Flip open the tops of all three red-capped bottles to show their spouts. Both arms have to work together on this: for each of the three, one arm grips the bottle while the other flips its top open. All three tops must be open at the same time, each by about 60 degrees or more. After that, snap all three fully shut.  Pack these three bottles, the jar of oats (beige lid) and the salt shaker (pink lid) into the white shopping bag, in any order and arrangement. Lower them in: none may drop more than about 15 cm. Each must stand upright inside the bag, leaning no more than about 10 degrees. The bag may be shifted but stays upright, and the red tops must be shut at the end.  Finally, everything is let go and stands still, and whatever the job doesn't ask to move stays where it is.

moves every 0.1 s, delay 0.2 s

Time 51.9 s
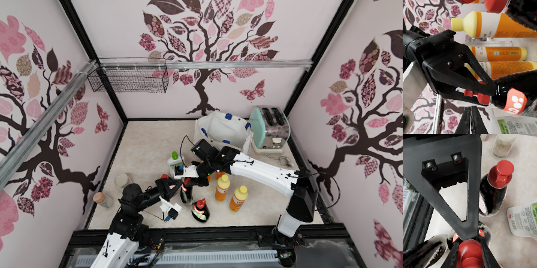C549 R481669324437576488480499598025 L477661323584508553494600495000

R494506497498498502490 L496494494502502501500
R494505497498498502490 L499494495503502501500
R494506497498498502490 L500493496503502501500
R494506497498498501490 L500493498503501501500
R494506497498498501490 L499493498503500501500
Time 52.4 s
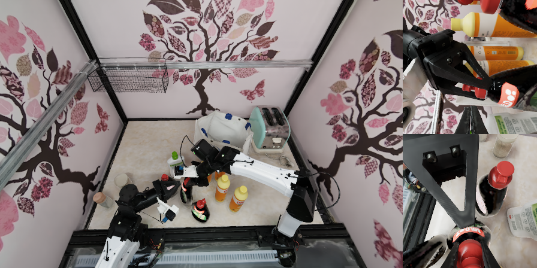C549 R481669324436576488479499598025 L475662322585509552493600494000

R495505497498498501490 L499492499503500501500
R495505498498498501490 L499493499
R495506497498498501490 L499496500
R495505498498498501490
R495505498
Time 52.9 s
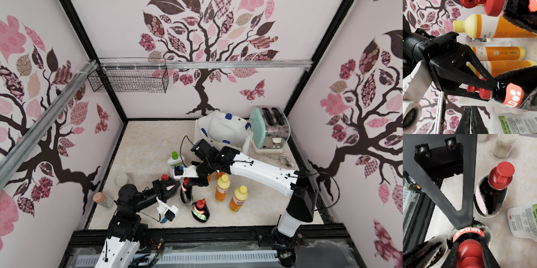C549 R481669324436576487479499598025 L475660321585508552493600496000

R495506497
R495505498
R495506498
R495505498 L500505501
R496506498 L500510503
R496506498 L503510504
R496506498 L506510504
R496506498 L507509504
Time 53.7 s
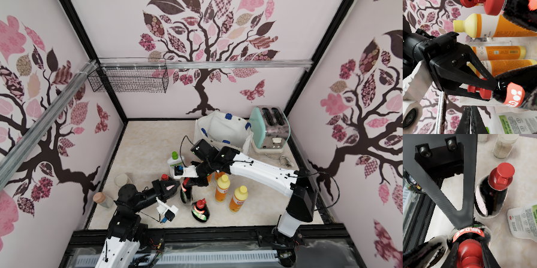C549 R481669324436576487479499598025 L475660321585508552492600497000

R496506498 L507508505
R496506498 L505509507
R496506498 L505509507498498499500
R496506498 L504509507498498499500
R496506498 L505509506498498499500
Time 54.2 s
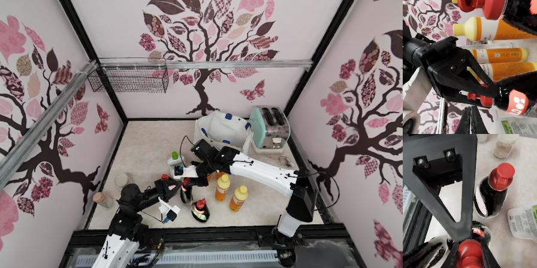C549 R481669323436576487479499598025 L477660322586508550492600499000

R496506498 L504507506498498499500
R496506498 L504506505498498499500
R496506498 L503505506497497499500
R496506498 L503503505497498499500
R497506498 L503501505498498499500
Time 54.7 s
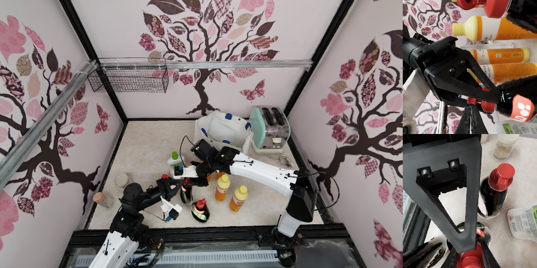C549 R481669323436576487479499598025 L479660323586507551492600499000

R497506498 L503498505
R497506498 L504495505
R497506498 L505493505
R497506498 L506492506
R497505498 L506493507
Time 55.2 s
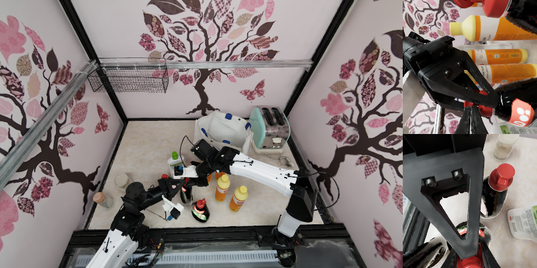C549 R481669323436575487479499598025 L480661324586509551492600496000

R497505498 L507495507
R497506498 L508499507
R497506498 L508501507
R497505498 L508504507498498500500
R497505498 L505505506497498500500
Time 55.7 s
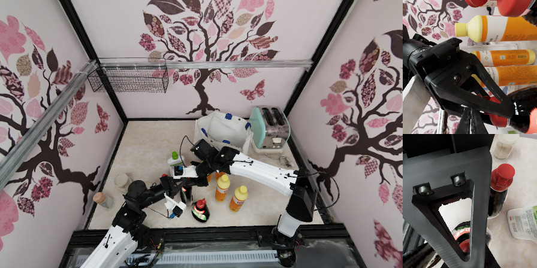C549 R480669323436575487479499598025 L483658325586507550493600499000

R497506498 L503506505497497500500
R497505498 L501507503496497500500
R497506498 L501507503496498500500
R497506498 L495508500496498500500
R497505498 L489507497496498500500
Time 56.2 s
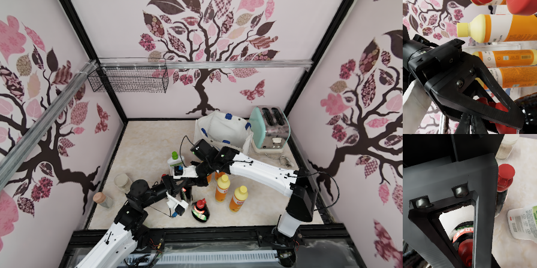C549 R480669323436575487479499598025 L484658326586506551493600500000

R497506498 L485508495497499500500
R497506498 L485508493497500501500
R497505498 L489511492496502501500
R498506498 L495512492496503501500
R498506498 L497511492496503501500
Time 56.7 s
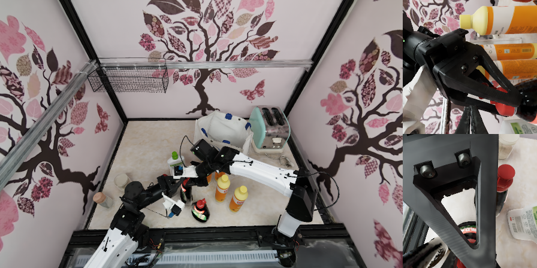C549 R480669323435575487479499598025 L479657325584505555494600500000

R498506498 L496511493497503501500
R498506498 L494509494498502501500
R498506498 L493508494
R498506498 L495509493498503501500
R498506498 L498508494498503501500
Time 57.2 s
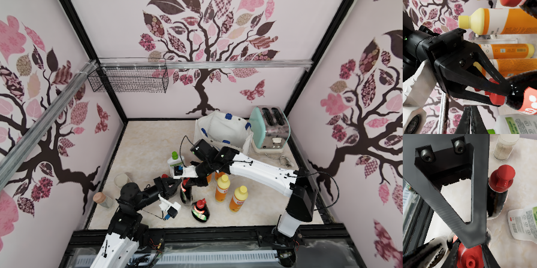C549 R480669323435575487479499598025 L476657324584506554494600498000

R498506499 L500508495498503501500
R498506499 L501507496
R498506499 L501505497
R499506499 L501505498
R499506499 L501504498
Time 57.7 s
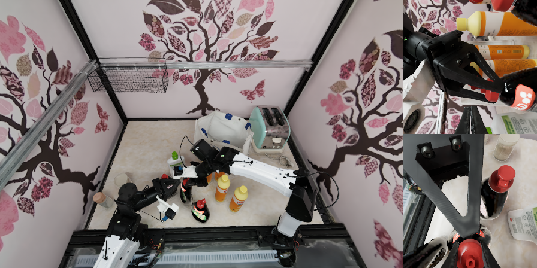C549 R480669323435575486478499598025 L475658322585508553493600496000

R499506499 L501504499
R499506499 L500504499
R499506499 L500505499
R499506499 L500504500
R499506499 L500502501
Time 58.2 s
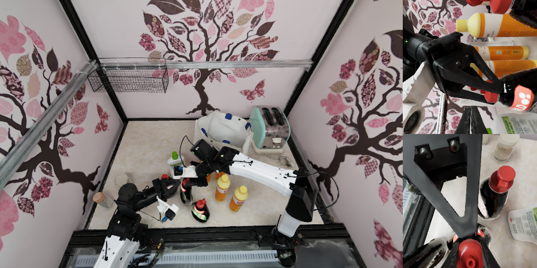C549 R480669323435575486478499598025 L475659322585508552493600497000

R499506499
R499506499
R499506499
R499506499 L499507501
R499506499 L499515502
R499506499 L502513503
R500506499 L506504503
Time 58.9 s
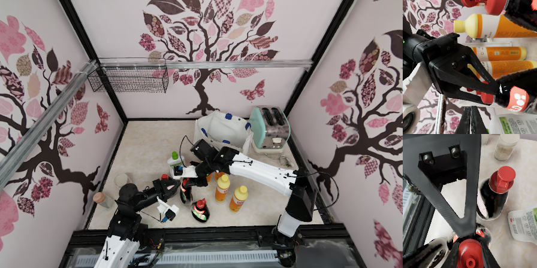C549 R480669323435575486478499598025 L475661322585509552493600495000

R500506499 L507494503504499499500
R500506499 L507494504503499499500
R499506499 L504495505502498499500
R500506499 L504496506501497499500
R500506499 L504496505
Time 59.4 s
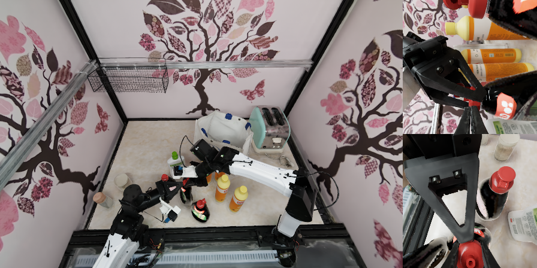C549 R480669323435575486478499598025 L477664322586509551492600496000

R500506499 L505496505
R500506499 L505495505
R499506499 L504496505
R499506499 L503495504
R499506499 L503494504
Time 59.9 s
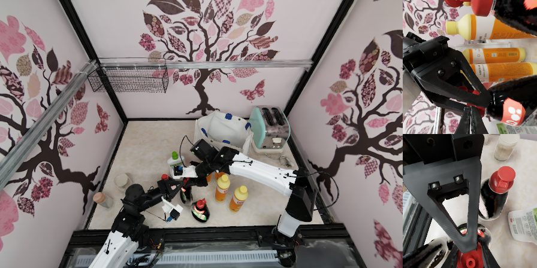C549 R480669323435575486478499598025 L479663323585508551492600498000

R499506499 L503492504
R500506499 L503490504
R500506499 L503490504
R500506499 L504489504
R500506499 L506488505
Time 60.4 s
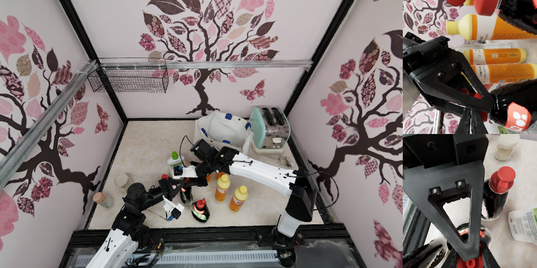C549 R480669323435575486478499598025 L480663324585509551492600497000

R500506499 L507488506
R500506499 L507489507
R500506499 L508490506
R499506498 L509490505
R497505497 L510490504
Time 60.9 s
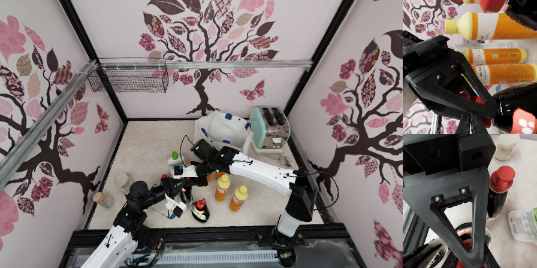C549 R480669324435575486478500598025 L482663325585510552491599495000

R495505496 L508490504
R493505495 L506490503
R492506495 L505491502
R492506494 L504491501
R491506494 L499491499
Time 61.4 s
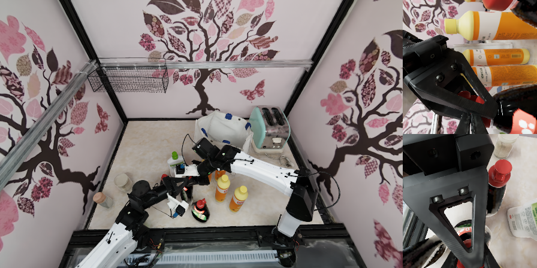C549 R482669324436575486478500598025 L484663326585510552491600495000

R491506494 L493491496
R491506494 L488491494
R493506496 L487491493
R496506498 L488494494
R498506499 L493497495
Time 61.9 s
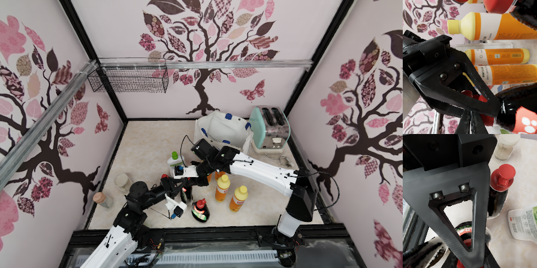C549 R481669323435575486477499597024 L481661325585509553492600496000

R498506499 L496497494
R498506499 L496497493
R498506499 L493496494
R498506499 L492495494
R498506499 L494496494
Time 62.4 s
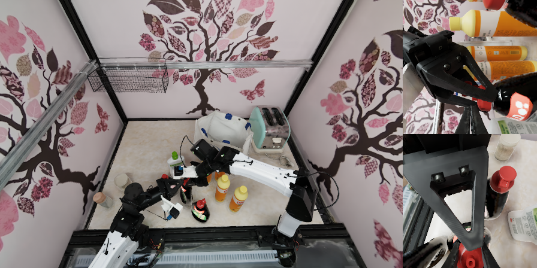C549 R480669323435575486477499597024 L478661324584509553493600495000

R498506499 L498496494
R498506499 L501495494501503500500
R498506499 L501495496
R499506500 L501494497
R499506500 L500493498
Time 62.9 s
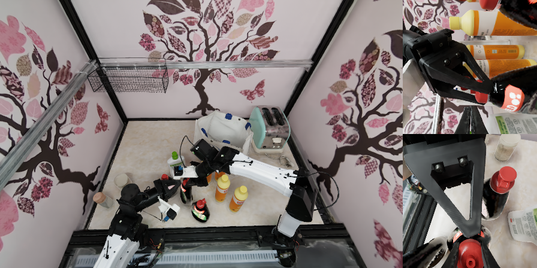C549 R480669323435575486477499597024 L476662323584509553493600495000

R499506500 L500493498
R499506499 L500493499
R499506500 L500493499
R499506500 L500494500
R499506500 L500496500
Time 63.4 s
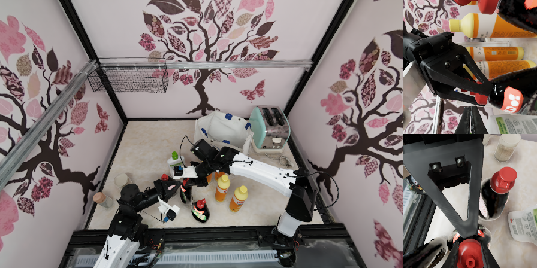C549 R480669323435575486477499597024 L476662322585509552492600495000

R499506500
R499506500
R499506500
R499506500
R499506500499500499531
R499506500499500499531
R500506500499501499526
